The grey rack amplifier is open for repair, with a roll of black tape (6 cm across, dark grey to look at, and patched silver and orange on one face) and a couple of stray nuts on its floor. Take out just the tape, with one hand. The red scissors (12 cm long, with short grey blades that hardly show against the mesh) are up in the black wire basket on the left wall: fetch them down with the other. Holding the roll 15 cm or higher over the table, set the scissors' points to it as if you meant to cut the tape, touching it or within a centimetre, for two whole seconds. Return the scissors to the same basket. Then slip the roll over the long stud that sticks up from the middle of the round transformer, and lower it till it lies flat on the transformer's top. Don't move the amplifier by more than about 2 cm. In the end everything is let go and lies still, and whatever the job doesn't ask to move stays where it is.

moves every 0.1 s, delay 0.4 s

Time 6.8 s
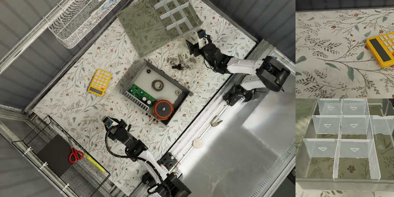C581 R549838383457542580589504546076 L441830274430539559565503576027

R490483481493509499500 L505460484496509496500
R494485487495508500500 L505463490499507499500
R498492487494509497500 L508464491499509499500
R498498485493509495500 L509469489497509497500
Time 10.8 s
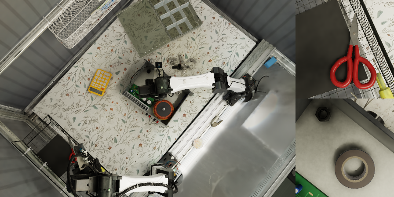C581 R502837322497594535600503500076 L423779228444575536581540544027

R513502498502500494500 L500497496
R513502498502500493500 L500498497
R512502499502500494500 L500498497
R509501500501500495500 L501499498
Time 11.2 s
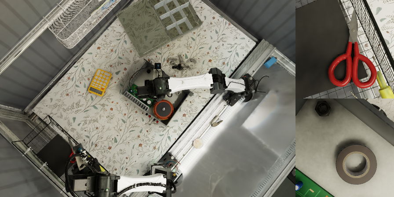C581 R502838321499594533600502499076 L422780228445576535581539544027

R505501502
R502500502
hold
R499499501
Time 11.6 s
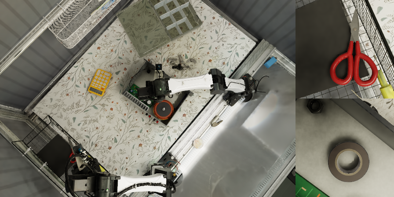C581 R504838320502594533600498499076 L422780227445576534581539544027

R498499501
R498499501
hold
hold
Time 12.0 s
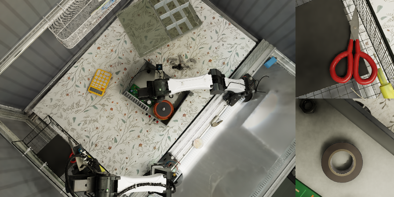C581 R506838320505594534600495499076 L423780227445577533581539544027

hold
hold
R499513509 L494509505500500497500
R499524516 L489517509499500494500
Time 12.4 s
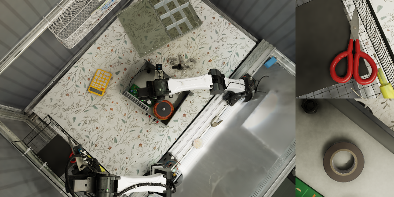C581 R505838320504594534600496499076 L423780227445577533581539544027

R499528517 L487521510499500493500
R496523515 L487521512499500493500
R492515509500499506500 L490517511499500494500
R493513504500498506500 L492514511499500495500
R494509503500498505500 L492512510499500496500
R493504502500498505500 L494510509500500497500
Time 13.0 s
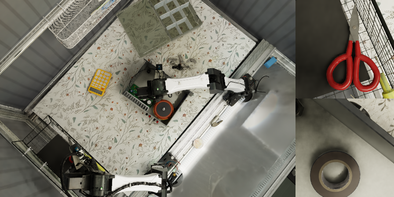C581 R507847323509594534600491498076 L420785228450580532583534544027

R494501503500498505500 L495507508500500498500
R497502503500498504500 L495506508500500498500
R499503504500498503500 L495507508
R498501504500498503500 L495507508500501498500
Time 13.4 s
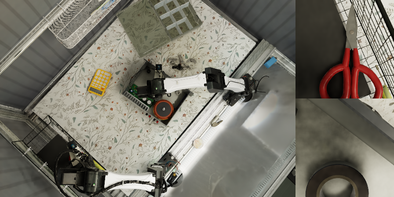C581 R506854324508594534600492497076 L417789230454583531585530544027

R497500504500499503500 L495507508500501498500
R498498504501499503500 L496506507
R499497504 L497504507
R501496504 L499501506
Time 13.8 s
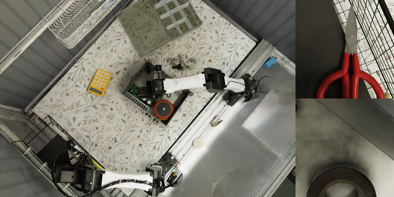C581 R506858324507594534600493498076 L416791231456584531585528544027

R500495504 L499500506
R501495504 L499500505
R501495504 L499500505
R500494503 L499501505
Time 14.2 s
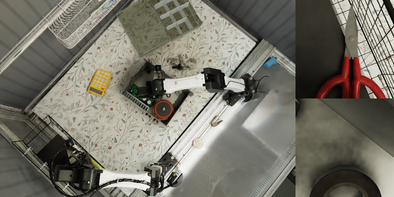C581 R505859324506594534600495498076 L415793232458585531586527543027

R499491503 L499501503
R498490502
R499491501
R499494500
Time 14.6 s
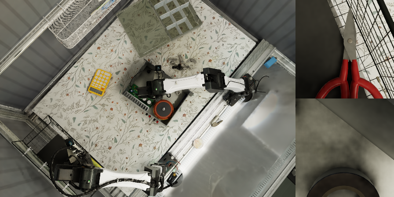C581 R506860325506594534600494498076 L415793233458585531586527543027

hold
hold
R500502499
R500502499
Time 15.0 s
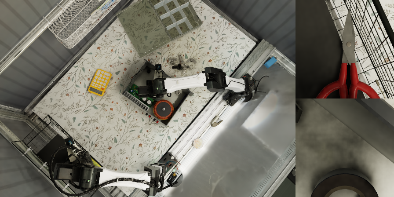C581 R505857325504594535600496499076 L415793233458585531586527543027

R500502499
R500502499
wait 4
R500506500 L500505500499500499500
R500510500 L500508499499500498500
R500513500 L500511499499500497500
R501513500 L500511500499500497500
R502514500 L500512500499500496500
R501515500 L500512500499500496500
R502517500 L501513500500500496500
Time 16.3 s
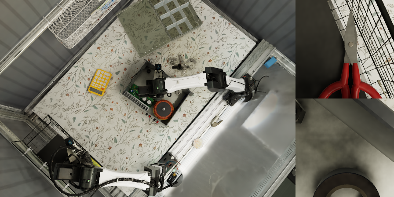C581 R505857325503594535600497499076 L415793233457585531586527543027

R502517501 L502513500500500496500
R502515501 L502511500500500497500
R501512500 L502508500
R501511500 L501506500
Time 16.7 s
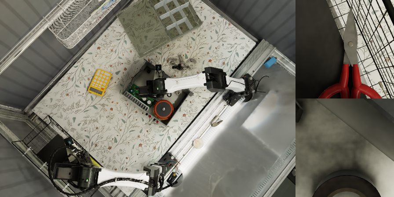C581 R505859325503594535600498499076 L414795233459586530586526543027

R502511501 L502505500
R502511501 L502504500
R502511501 L502504500
R503510501 L502503500
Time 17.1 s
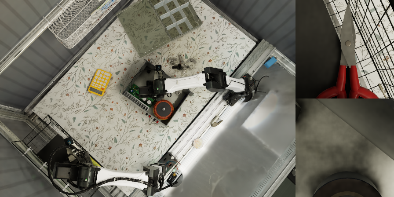C581 R505860325502594535600498499076 L414797233460587530587525543027

R503509501 L502502500
R502507501 L502502500
R501503500 L502502500
L502502500
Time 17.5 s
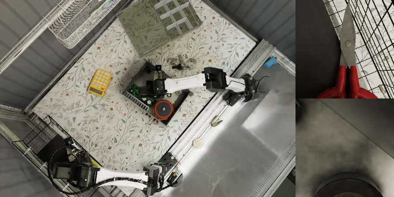C581 R505861325502594535600498499076 L414797233461587530587525543027

L503502499
L503502499
L503502500
L503502500
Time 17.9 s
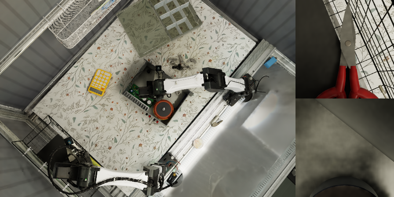C581 R505863325504594535600496499076 L414797233460587530587525543027

L503502500
R499499500499500500460 L502502500500500498474
R499499500499500500460 L502502500500500498474
R499499500499500500460 L502502499499500498487
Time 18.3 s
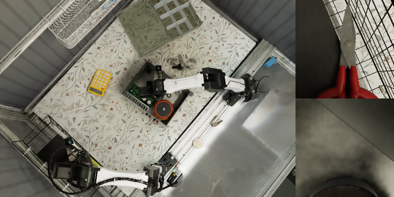C581 R505863325504594535600496499076 L414797233460587530587525543027

R499499499499500500460 L502502499499500498487
R499499499499500501460 L502502500499500499487
R499482499 L499491496500500502490
R499466499500500502490 L495481493501500505490
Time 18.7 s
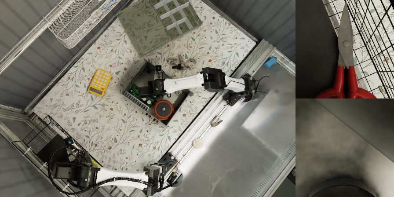C581 R506863326504594535600496499060 L414797233460586531587525543015

R499444499500500504490 L492467492502500510490
R499428499500500505490 L487452492503500516490
R499416498500500506490 L486439496505501522490
R499408497500500507490 L488433499506502525490
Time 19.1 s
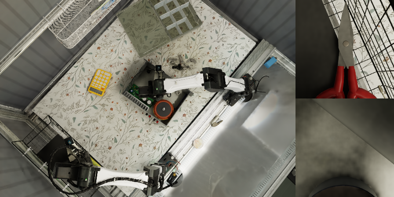C581 R506862326505594535600496499060 L414797233461587530587524543015

R501422496501494506490 L491435504506503525490
R504442496502489503490 L495434507506502527490
R508466497504482500490 L499436513506505526490
R503474496505477502490 L502437519506508526490
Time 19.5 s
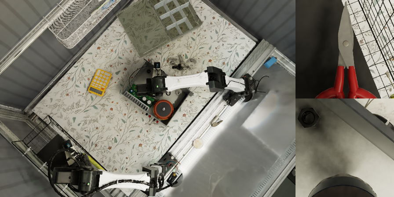C581 R502846326501594534600500499060 L413788230454583531584530545015

R499473496505474506490 L504444527506513522490
R492469495505472509490 L505453534505517519490
R487468494504472512490 L509461539505520516490
R484469494504471512490 L512470542504521514490
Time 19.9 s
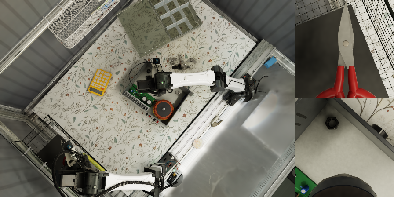C581 R501833325496594534600502508060 L413779231445576534581538545015

R484472493504471512490 L514476544504521512490
R483473492504471512490 L514477544504521512490
R483473491503471512490 L515479543505521511490
R482471491502471512490 L515480542505521511490
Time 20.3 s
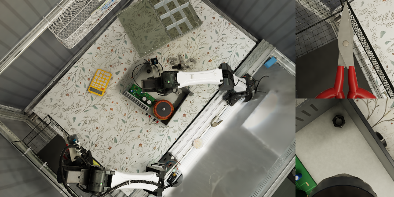C581 R503829325487593534595501533060 L416772240445570544583543536015

R481470491502471513490 L516483542505521510490
R481470491502471513490 L516485541505521510490
R482470493502471513490 L517490538506521509490
R482469492501471513490 L517493536506521509490
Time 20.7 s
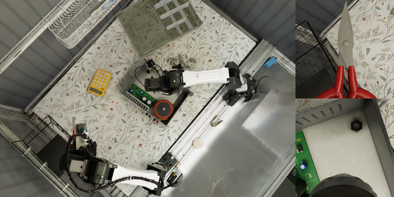C581 R501827323475591532582502557060 L421771253453569556588544520015

R482469491501471514490 L520496534506518510490
R482469490501472514490 L524493534507516512490
R484471491500478513490 L519486526508511513490
R484470491500478513490 L518485522510509514490
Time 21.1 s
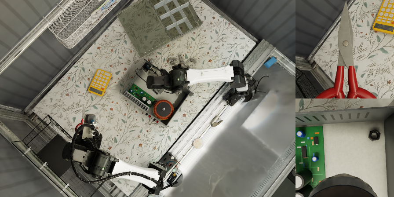C581 R499825321465590525564504577060 L428773264466569564591542503015

R484469490500477513490 L518490521510508514490
R486469491500481513490 L514491518509507512490
R486468491500480514490 L515492520509507512490
R485466490500478515490 L514494519510506512490
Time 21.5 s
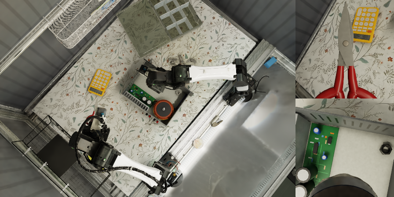C581 R497823320457589516544505590060 L436781272477570567592539490015

R487466492500481514490 L513494517509505511490
R487465491500480515490 L514494518509505511490
R486463490500478515490 L513494519510505512490
R485463490500480515490 L510494516509504511490
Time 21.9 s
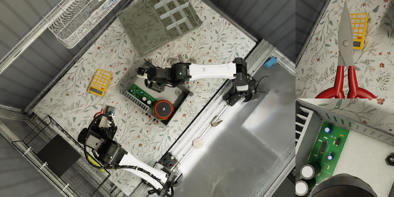C581 R495822319454588509527504596060 L444787275482570569590540484015

R484461490500479515490 L511496517509504511490
R483460490500477516490 L511496519510504511490
R484464490500480514490 L509495517509503510490
R486471490500480512490 L510494517509503510490
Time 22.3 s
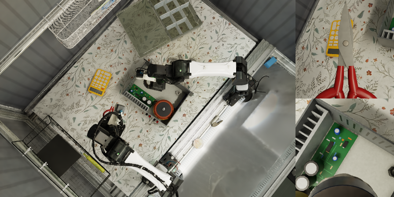C581 R495821319451587501510504599060 L452795279487569571590539478015

R487476489500480510490 L507492517510503511490
R487480489499480509490 L510495517510503510490
R488484490499485508490 L503488515510502510490
R490486490498487507490 L499485515510501510490
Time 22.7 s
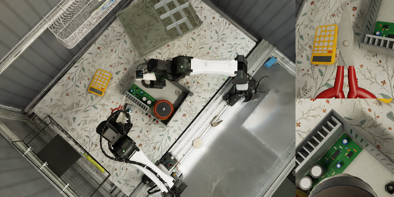C581 R493815318446584493492503600060 L459802281491570571589538473015

R491485490498488508490 L498483515510501510490
R489483491498488508490 L501486514510502509490
R489483493498489508490 L500485514510501508490
R489483492498490508490 L498483513510501508490
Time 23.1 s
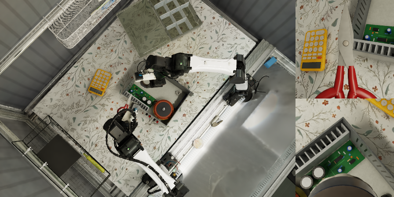C581 R491813317445582486477501597060 L465808283494570571587538470015

R491485492498491507490 L498482513510501509490
R492485492497492507490 L498482513510501509490
R491485492497492507490 L499483513510501509490
R491485493497493507490 L497481512510501508490
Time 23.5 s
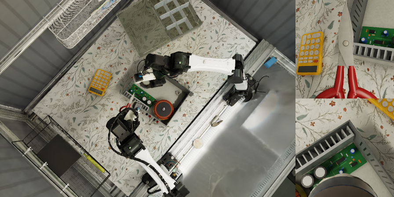C581 R491812317445582482469500595060 L467811285495570572587539468015

R491485493497494507490 L495479512510500508490
R491486493497496507490 L493477511510500508490
R492487493497497506490 L493477511510500508490
R492486493497497506490 L493478510510500508490
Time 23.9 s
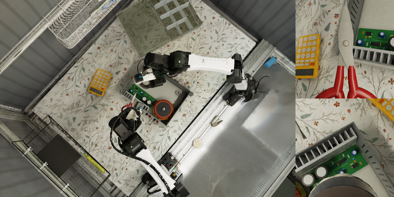C581 R491812316446582479464500593060 L469813286496570572586539467015

R492487495497497506490 L493478510510500508490
R493490496498498505490 L494480509509500507490
R495495498499499503490 L495484508507500506490
R496497500 L496491506504500504490
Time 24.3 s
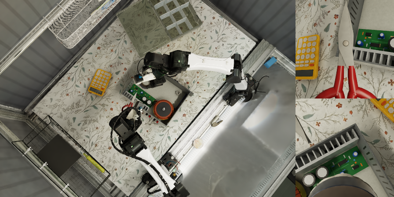C581 R490811316446581478462500592060 L469813286496569572586540467015

R498499500 L497495504502500502490
L498497501
hold
hold
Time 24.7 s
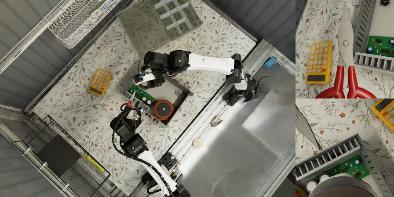C581 R489809315443578475460500591060 L468808288492564577584546470015

hold
hold
hold
hold
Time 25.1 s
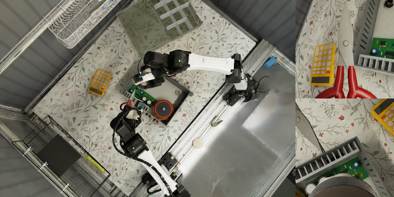C581 R488808315442578474460500591060 L468808288491562578583548471015

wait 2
L503501503
L505501506
L507502507
L506503508
L505503508
L504504508
L503505507
L501505505
L500506503
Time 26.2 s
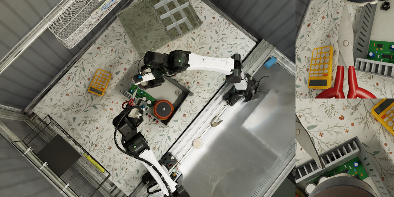C581 R488808315442578474460500591060 L470808290492563577583548470015

L500507502
L500507502
L500507502
L500507502
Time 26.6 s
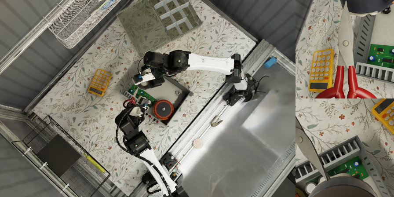C581 R488809315443578474460500591060 L472807291491562578583548471015

L500507501
L500506500
L500503500
hold
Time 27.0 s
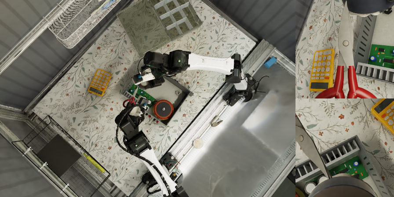C581 R488809315443578475460500592060 L471807292491562578583548471015

hold
hold
hold
hold
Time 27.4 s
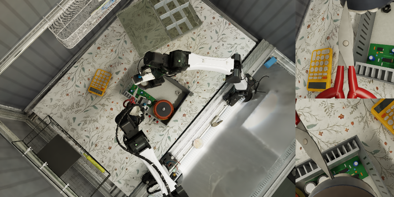C581 R488809315443578475460500592060 L471809292491563577583548471015

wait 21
R503502498 L490490495500498500490
R505504497500501499490 L480480490500496500490
R505502497 L479477490500496501490
R504494497501502502490 L475467489502496502490
R505490496501502503490 L476465488502498502490
R506489494501502503490 L471463486501497501490
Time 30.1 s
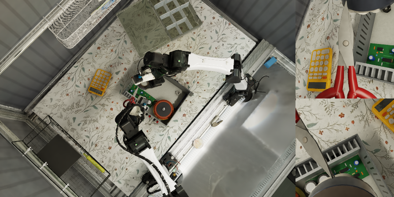C581 R489811315444579475460501592060 L471809291491563577583547471015

R503489493501502504490 L480471489
R503492493501502503490 L482471489501499500490
R504495493501502503490 L482471487501499500490
R505496492500502502490 L474464484501497501490
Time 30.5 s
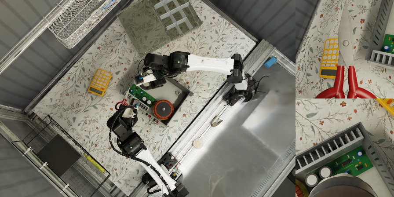C581 R491814315447581476461502592060 L461802288484563576585548477015

R503494494500502502490 L482470488
R503492493500502503490 L484472488501499500490
R505494492501502503490 L482472486500498499490
R508496491501503502490 L474467484501497500490
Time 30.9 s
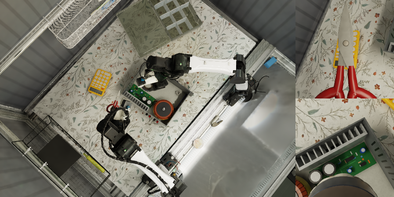C581 R494815313447582478462501592060 L453794284480563575585549482015

R504493492501502503490 L482472487
R503493493500502503490 L485474486501499500490
R504495494500503502490 L484473484500498499490
R507498492500503501490 L476467481501496500490
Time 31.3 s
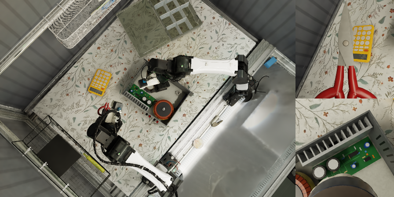C581 R496817312449583479463501593060 L445786281476563574586550486015

R505496493501502502490 L484475485
R505496492501502502490 L487481481500496499490
R505496492501503502490 L487482476500495498490
R507497492501503502490 L482479472501492499490
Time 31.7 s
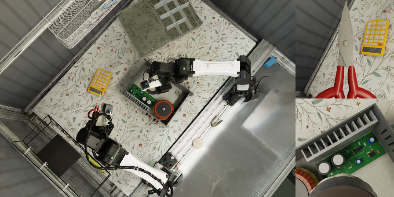C581 R499818310450584480464501593060 L436777277471562573586551491015

R508499491501503501490 L481481466501488499490
R509500491501504501490 L484486464500485499490
R507498492500504501490 L488489468500486498490
R507499492500504501490 L486491464500484499490
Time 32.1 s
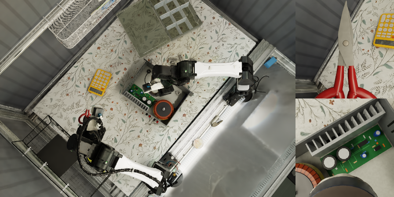C581 R502821308451585482465500594060 L429771271465562570586551497015

R507499492501503501490 L484493460500482499490
R507499492501503501490 L484495460500482499490
R508500491501503501490 L485493459500481500490
R508500491501504501490 L485491458500481500490
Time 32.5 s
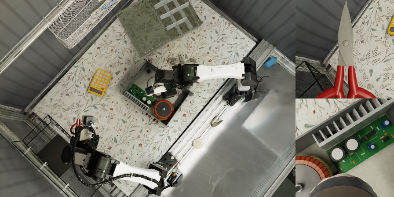C581 R506823305453587483467500594060 L423767261456562565585551509015

R507500492501504501490 L487490460500482501490
R508501491501504501490 L486493458500479502490
R510503491501504501490 L484498457499477501490
R507501493500503501490 L488498467499482502490
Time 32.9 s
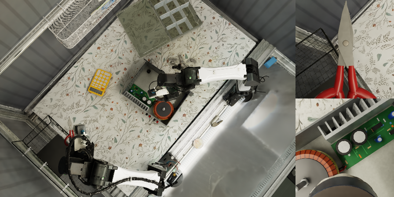C581 R509825303455588485469500595060 L417768250447563556584550523015

R507501492500504501490 L491506472498486497490
R507501492501504501490 L493516476497491492490
R507501492501504501490 L496515480497493492490
R507500492501503501490 L497527485497495489490
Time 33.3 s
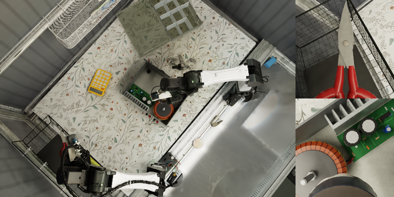C581 R513828300457590487471499596060 L413769238439565544579548538015

R506500494501504501490 L501533491496497487490
R507501494501504501490 L504537493496498486490
R508502492501504500490 L505539495496499485490
R507502492500503500490 L506537498496499486490
